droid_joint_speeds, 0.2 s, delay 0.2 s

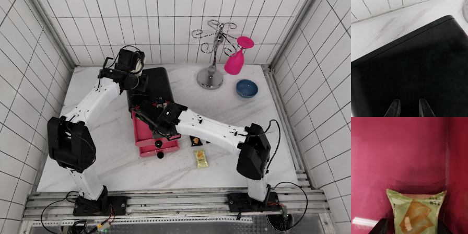R joints 60 114 102 -64 18 48, 263 46 150, 39 4 -92, 16 -99 2, 52. L joints -18 104 93 -39 -1 -1, 469 149 201, 60 -19 -78, -31 -95 0, 22. Camera -109 22 884, 50 -2 -86, -3 -100 1

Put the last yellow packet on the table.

[0.01, 0.00, 0.00, 0.00, 0.00, 0.01, 0.43, -0.01, 0.00, 0.01, -0.02, -0.05, -0.02, 0.77]
